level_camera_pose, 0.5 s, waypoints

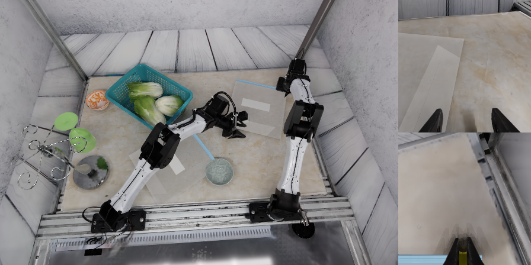R 453 896 741, 16 82 54, 96 -1 -27, 10. L 204 872 464, 88 45 -14, -15 -2 -99, 51. Camera 912, 0 89 46, 100 0 0
R613724435516582554596499473010 L551718366588545486485498401051

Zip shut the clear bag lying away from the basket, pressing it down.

R613724436517582555596499473000 L551718366588545486485498401050
